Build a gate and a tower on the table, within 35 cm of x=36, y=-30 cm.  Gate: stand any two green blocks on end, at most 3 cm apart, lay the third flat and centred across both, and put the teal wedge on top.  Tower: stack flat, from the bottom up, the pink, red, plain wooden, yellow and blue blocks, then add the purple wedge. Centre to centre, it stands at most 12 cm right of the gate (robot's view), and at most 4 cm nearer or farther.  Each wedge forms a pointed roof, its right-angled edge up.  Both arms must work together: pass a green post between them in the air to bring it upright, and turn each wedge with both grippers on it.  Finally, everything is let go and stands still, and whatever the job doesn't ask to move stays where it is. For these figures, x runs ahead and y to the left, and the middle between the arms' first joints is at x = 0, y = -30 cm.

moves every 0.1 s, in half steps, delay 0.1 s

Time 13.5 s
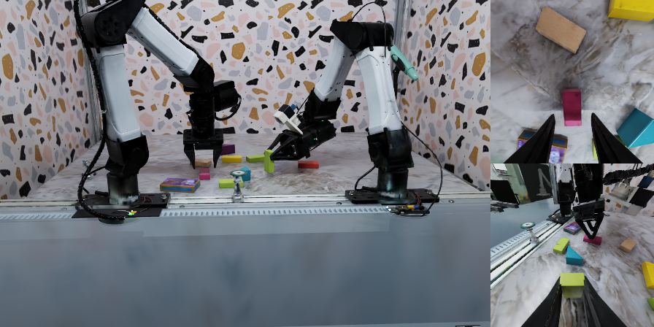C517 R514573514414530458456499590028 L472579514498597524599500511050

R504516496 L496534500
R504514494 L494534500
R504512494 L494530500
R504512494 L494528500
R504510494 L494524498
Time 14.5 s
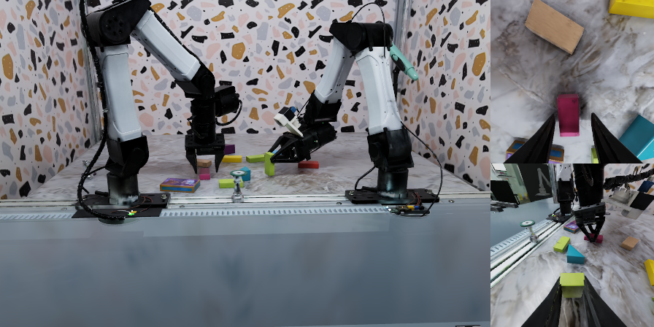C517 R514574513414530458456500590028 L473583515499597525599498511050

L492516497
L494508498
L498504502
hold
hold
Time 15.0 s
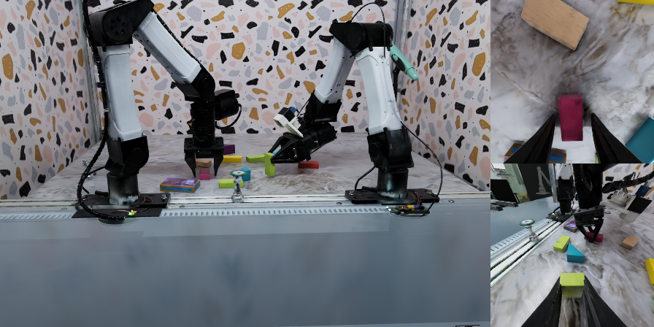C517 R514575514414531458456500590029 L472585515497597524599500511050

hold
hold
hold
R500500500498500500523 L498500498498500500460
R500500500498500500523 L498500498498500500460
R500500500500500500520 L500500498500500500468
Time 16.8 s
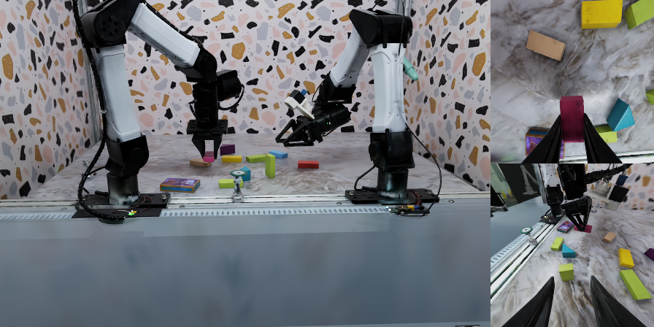C517 R524564520411536471471504596050 L477572516502597524600500494028

R574492526488530475500 L582452500500550500490
R574488528490528475500 L582456500500550500490
R572488529492528475500 L582456500500552500490
R573490533492528475500 L586460499500552498490
R573490533492528475500 L588462497500554498490
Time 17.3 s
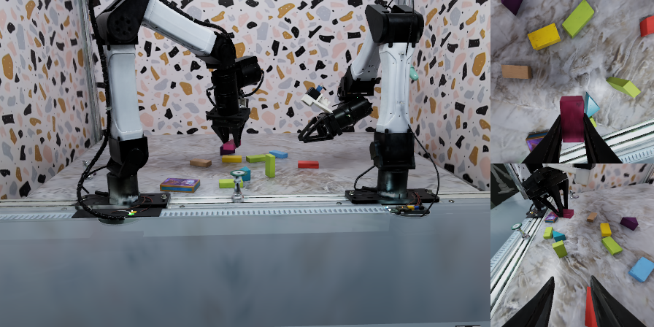C517 R539564528413548487493514599050 L493564518508597522593500464028

R575492534492530475500 L590466497500554498490
R575494534492530475500 L590470497500556498490
R575496534494530474500 L592474497502556498490
R575496536494530474500 L592476497502556498490
R573498537494528474500 L594480497502556498490
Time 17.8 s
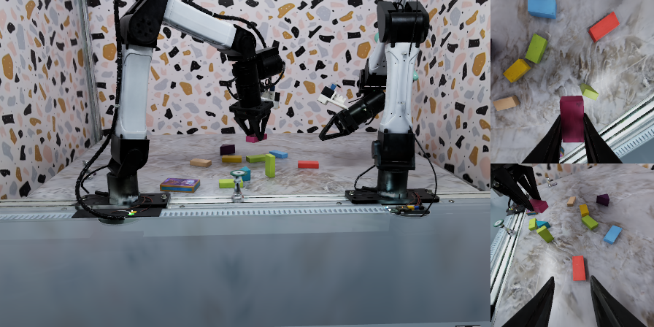C517 R554565535419559501515520597050 L509560519515597518577500436028

R571498537494528476500 L596484497500558498490
R563500533494526478500 L594490495500558496490
R554502528494524480500 L594494493500558496490
R546504525494522480500 L592500491500558496490
R542502527496522480500 L594504491502558496490
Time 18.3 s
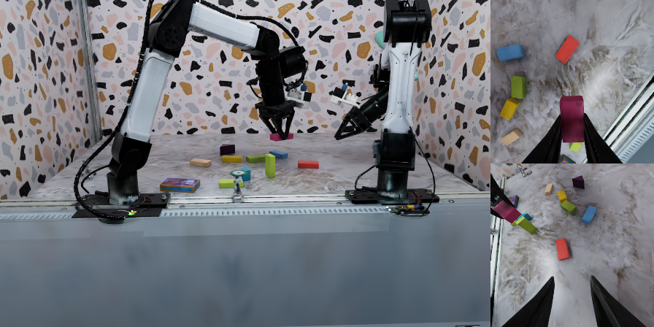C517 R566567541428569510533521592050 L527560521519597513553501415028

R534500527501520482500 L586520491500554496490
R530496528503518484500 L577534490500552496490
R522492522505512488500 L563546489500548496490
R515488519507508491500 L553546490500544496490
R511486517510506493500 L545528491501534492490
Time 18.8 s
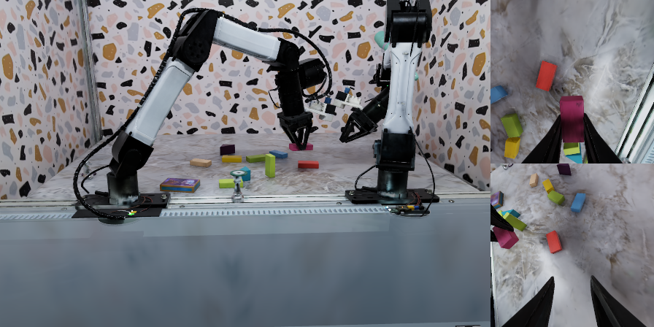C517 R571569543434574513543523587050 L539569521520598506525500403028

R509484517510504495500 L546518494503530488490
R507484517510504495500 L544512497503526486490
R507484515510504495500 L540516495501524488490
R505484514510502495500 L534514493499518490490
R505488512508502497500 L528514494499516490490
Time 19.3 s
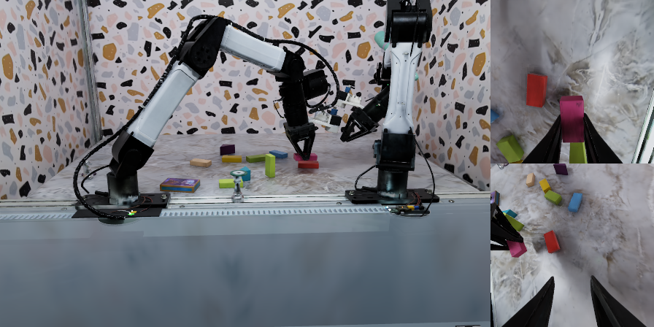C517 R571569544436575515545521587050 L542575520520598503511501401028

R503494508 L526508494501516490490
L526512494501516490490
L522516494499516492490
L520518494498514494490
L517520493498514494490
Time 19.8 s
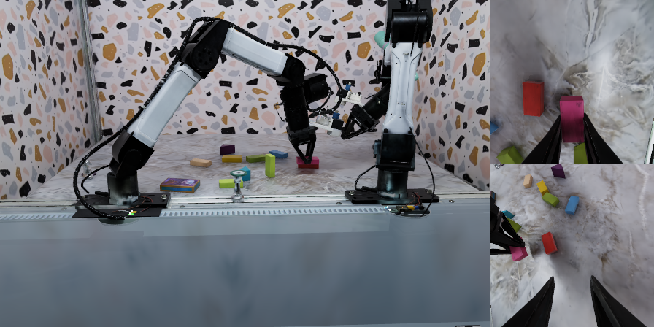C517 R572567545437575518546518587050 L544577520522597502503501400028

L517514491498510494490
L517506493497508492490
L517502493497504492490
L517504493498504494490
L515504491498504494490
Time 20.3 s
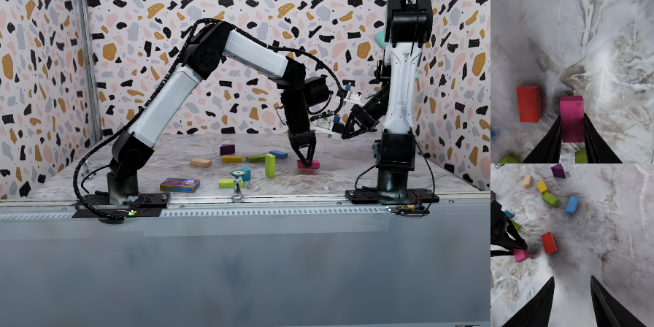C517 R572567545437575518546518587050 L544579520522597501499501400028

L515502493498504494490
L514502495
L510502497
L506502498
hold
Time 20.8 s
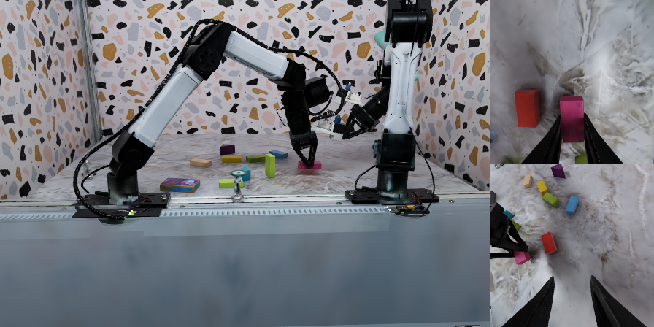C517 R572567545437575518546518587050 L546580520524597499498500400028

L502496500
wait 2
L500506500
L500512500
L500516500
L498522498
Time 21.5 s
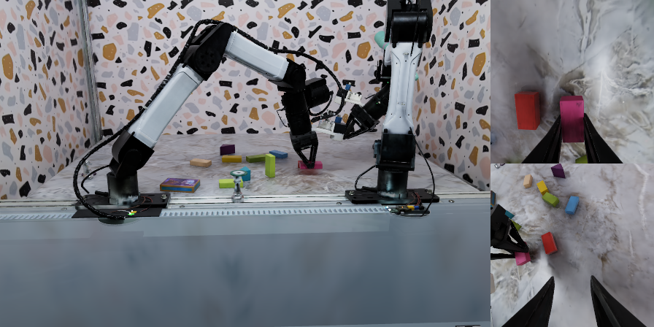C517 R572567545437575518546518587050 L546580520525597500498500400028

L498524498
L498524498
L498522498
L498518498
L498514498
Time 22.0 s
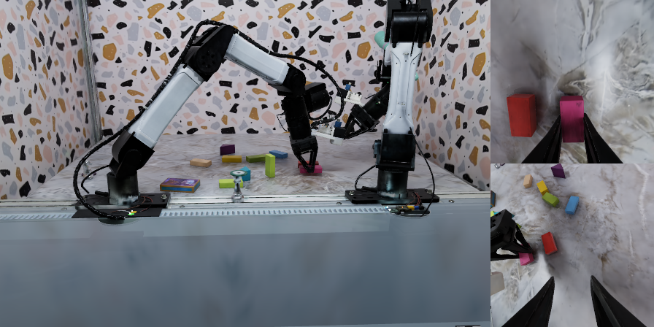C517 R572567545437575518546518587050 L546583520525597500498500400028

L498510498
L498508498
L498508498
L498508498
L498506498
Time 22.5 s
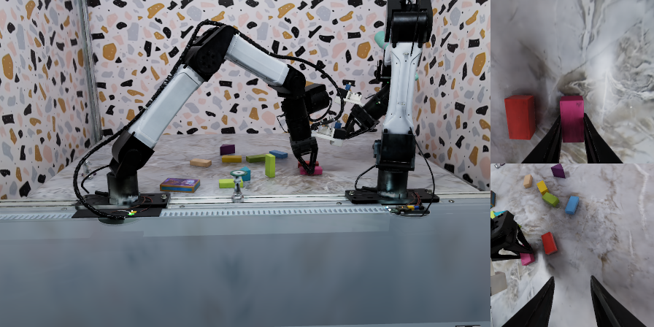C517 R572567545437575518546518587050 L546584520525597500498500400028

hold
hold
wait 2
L500498500500500502523
L500498500500500502523
L500498500500500502521
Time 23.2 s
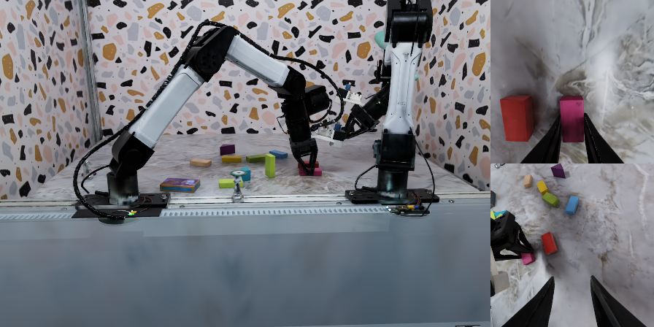C517 R572567545437575518546518587050 L546585519525597499498500400039

hold
L500496502
L500496502
L500484502
L498474502
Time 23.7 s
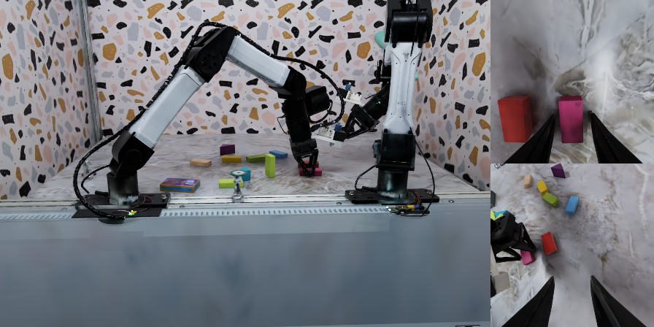C517 R572567545437575518546518587050 L546585519524597499497499400050

L494452506
L489434511502496500500
L474430528502492498500
L459432545502488496500
L446436558502484494500
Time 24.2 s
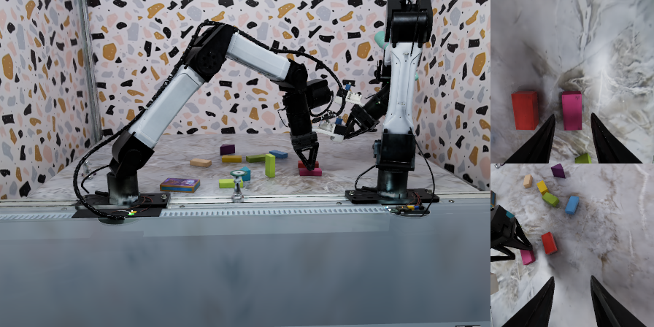C517 R572567545437575518546518587050 L545580520522597498498499400050

L439436571503480492500
L437446567503480490500
L434456557501482492500
L436464551501482492500
L438466555503482490500
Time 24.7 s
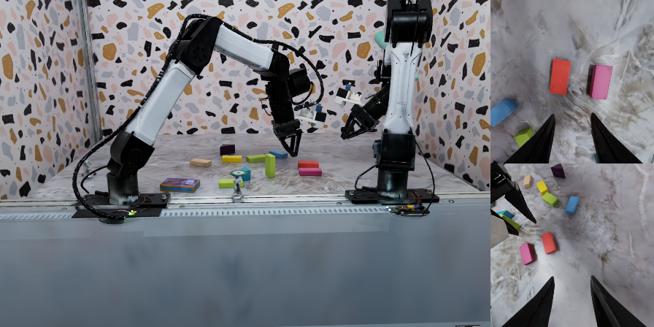C517 R572567545437575518546518587050 L533574532523597502511499401050

R490500495502494500500 L438466553503482488500
R481500491504490500500 L440466555505484486500
R459500483508482501500 L440468553507484485500
R440502473512474501500 L440472551507484485500
R427502469516472503500 L441476545507484485500
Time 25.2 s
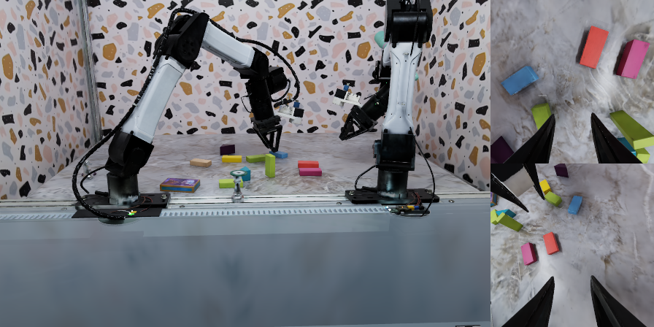C517 R569568543436575515542518589050 L520574542524597505524499403050

R428500475522474502500 L445478544507484485500
R451498490518482503500 L466478531507490487500
R458502495518484503500 L474478526507492487500
R460504499516486503500 L478478522507494487500
R463504495514488501500 L477478518507494489500
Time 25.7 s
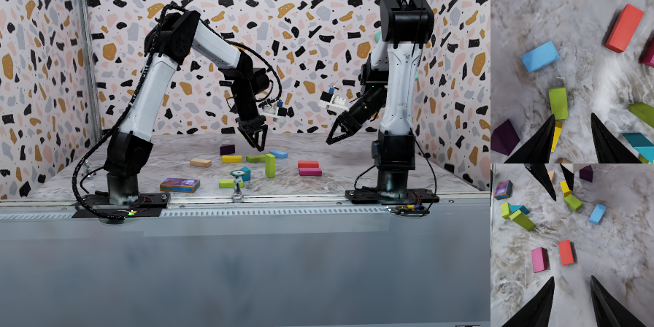C517 R558570538433574510528512595050 L510575548525597507533499406050

R466504497514488503500 L475476520507494489500
R472502500514490503500 L479476518509494489500
R472506500514490503500 L481476515507496489500
R476506500512488503500 L485476513507496489500
R478506502514488503500 L489476515507496489500
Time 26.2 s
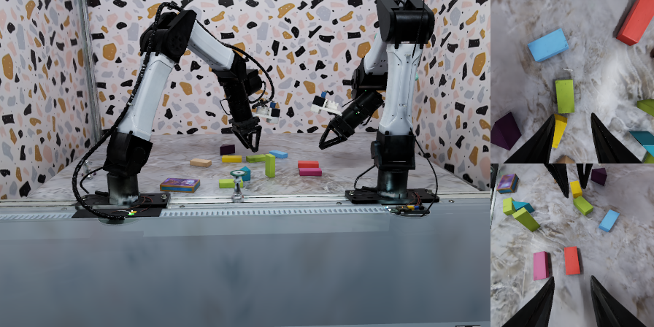C517 R553572535432573508521508597050 L506576550525596509537499407050

R480506504514488503500 L489476511507496489500
R482506501512488503500 L493476509507498489500
R484508501510488501500 L495474508507498491500
R486512503510488501500 L497472508507498491500
R488512501506490502500 L497472508505500492500
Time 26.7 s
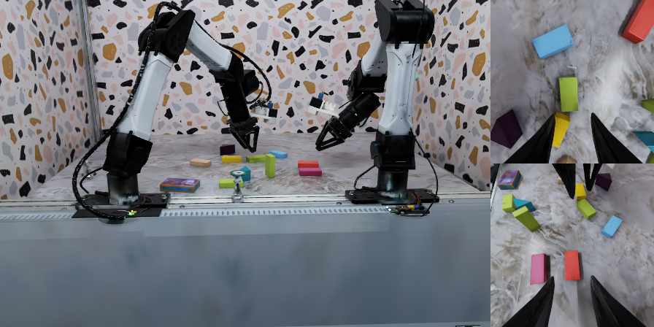C517 R550573536431572509516503599050 L504576551526596509538499407050

R492512501504492502500 L497472508505500492500
R492508499502494502500 L499472508507500491500
R492506499 L498476506505498492500
R492506499 L500486502504500494500
R492506499
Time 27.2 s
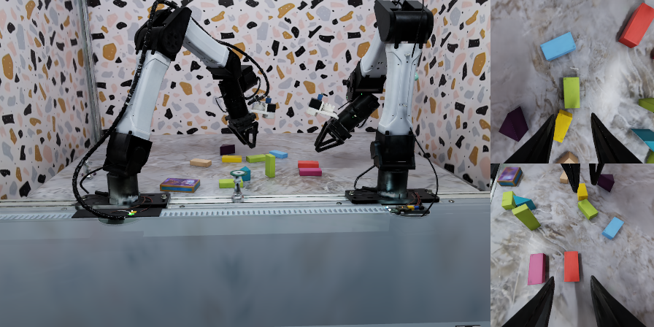C517 R550573536431572508513501599050 L504572552529595512538500408050

R494506498 L500506500
R496504498 L500506498
L500504500
L500504500
L498504500
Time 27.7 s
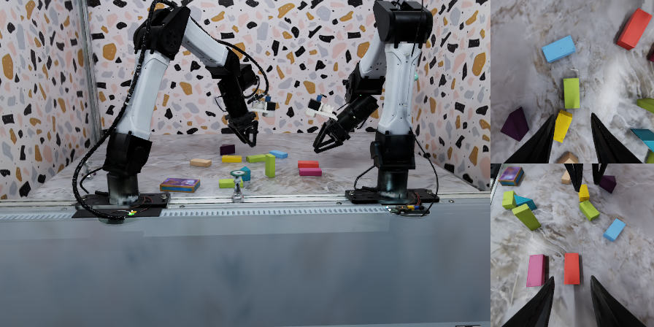C517 R549574536430571508511500599050 L504572552530595512538500408050

L498504500
L500504500
L500504500
L500504500
R492516501 L500504498
R486532501 L500504500
R486530501 L500504500
R488528507
R489522515504504500500
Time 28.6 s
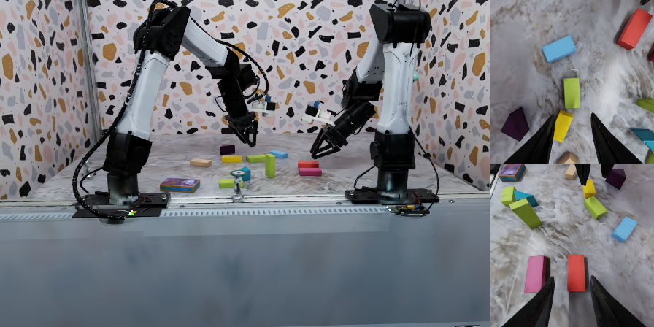C517 R547578534430571505509502600050 L504572552530595512538500408050

R489524513504506500500
R491520511
R493514513
R495512516
R495516512
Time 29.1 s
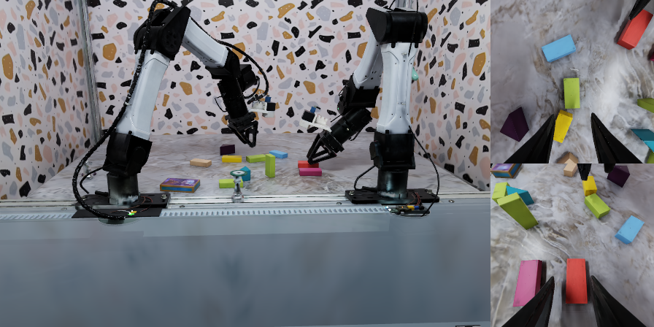C517 R544582535430571507510500600050 L504572552530595512538500408050

R495518510
R497516508
R497514510
R501510510
R503506508
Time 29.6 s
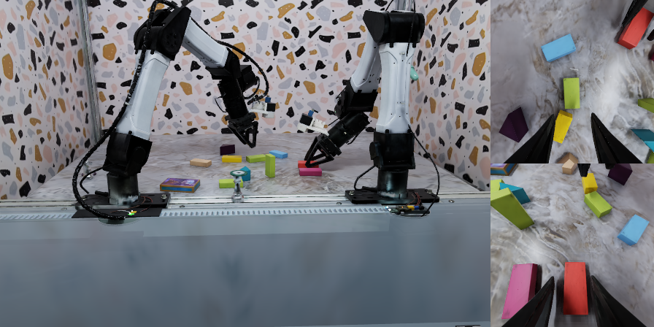C517 R543585535429570507510500599050 L504573552530595512538500408050

R505504508
R504504506
R504504506
R504504506
R504504506
R504504504
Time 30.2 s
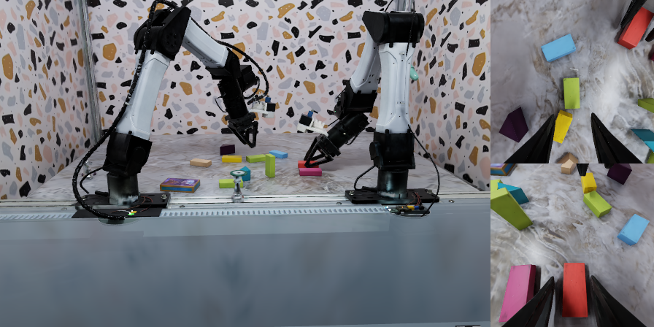C517 R543585535429570508511500599050 L504573552530595512538500408050

R504502504
hold
hold
hold
hold
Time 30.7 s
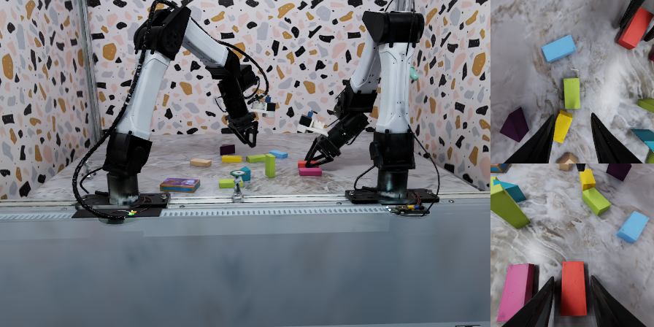C517 R543586536431571508512501599050 L504573552530595512538500408050

R500498502500498500460
R500498502500498500460
R500498502502498500468
R500498502502500500472
R500498502502500500472
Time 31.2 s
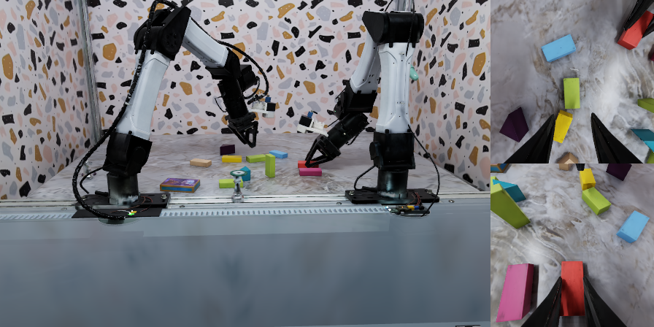C517 R543586536431572508512501599029 L504573552530595512538500408050

R500498502502500500472
R500486502
R500476502
R500450496
R499426492502498500490
R496422470504496502490
R494432446502494502490
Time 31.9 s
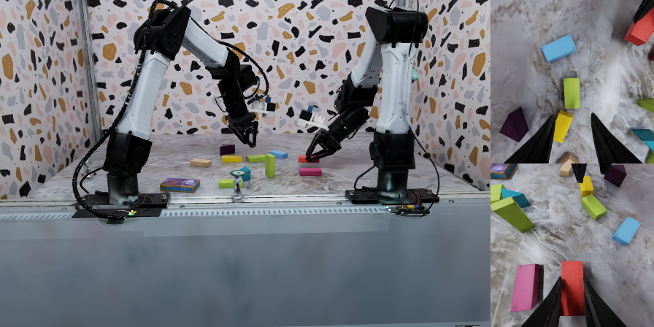C517 R543579536431572509512500599029 L504573552530595512538500408050

R494460422496492500490
R493482414492492501490
R497496428492494501490
R495506440494494500490
R496506454496494500490
